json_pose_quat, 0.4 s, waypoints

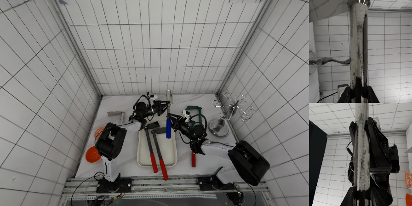R 316 -32 266, 64 74 22, 6 23 -97, 21. L 408 -35 271, 33 -93 14, -3 13 99, 21. Camera -106 59 896, 64 -1 -77, -2 -100 -1
{"right": {"position": [0.316, -0.032, 0.266], "rotation": [0.745, -0.574, 0.248, -0.234], "gripper": 0.021}, "left": {"position": [0.408, -0.035, 0.271], "rotation": [0.744, 0.647, 0.118, 0.121], "gripper": 0.021}}

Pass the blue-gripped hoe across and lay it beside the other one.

{"right": {"position": [0.317, -0.031, 0.200], "rotation": [0.683, -0.637, 0.313, -0.174], "gripper": 0.092}, "left": {"position": [0.401, -0.029, 0.313], "rotation": [0.771, 0.610, 0.078, 0.165], "gripper": 0.000}}
